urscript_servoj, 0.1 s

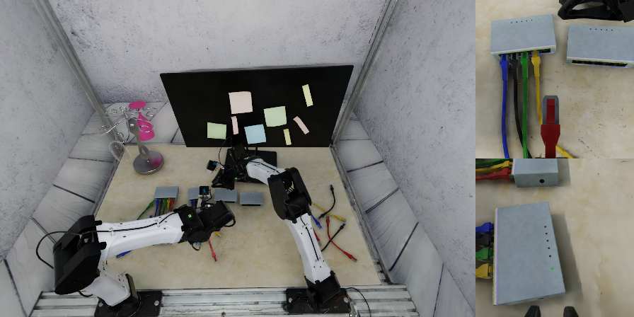R joints 28 139 107 -28 -44 -48, 446 51 54, 2 78 -62, 100 -4 -2, 14. L joints -61 89 58 -38 -37 -55, 257 65 124, 67 5 -74, 4 -100 -3, 6. Camera -146 -47 877, 67 -1 -74, -1 -100 -1
servoj([0.4805, 2.4300, 1.8671, -0.4836, -0.7713, -0.8448]) # right
rq_move(213) # right
servoj([-1.0572, 1.5549, 1.0180, -0.6667, -0.6486, -0.9584]) # left
rq_move(239) # left

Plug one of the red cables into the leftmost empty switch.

servoj([-1.0185, 1.6389, 0.9276, -0.4531, -0.7086, -0.9640]) # left
rq_move(255) # left
